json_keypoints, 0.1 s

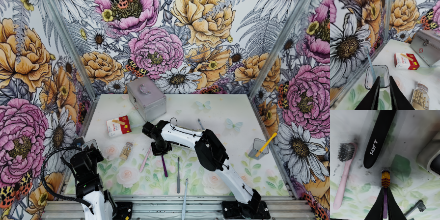R 277 73 14, -2 -1 -100, 22 -98 0, 8. L 244 413 161, 88 34 -33, 38 -92 8, 20. Camera -140 55 883, 65 0 -76, 0 -100 0
{"right": {"points": [278.9, 74.5, 133.9, 273.7, 87.2, 13.8, 279.9, 59.7, 13.9]}, "left": {"points": [137.8, 372.8, 199.9, 251.5, 394.5, 162.4, 236.2, 431.8, 159.3]}}

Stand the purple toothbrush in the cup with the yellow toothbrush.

{"right": {"points": [278.8, 78.0, 141.4, 274.5, 86.7, 21.4, 278.9, 67.2, 21.5]}, "left": {"points": [124.9, 339.4, 203.4, 229.6, 358.8, 144.2, 213.3, 397.3, 142.9]}}
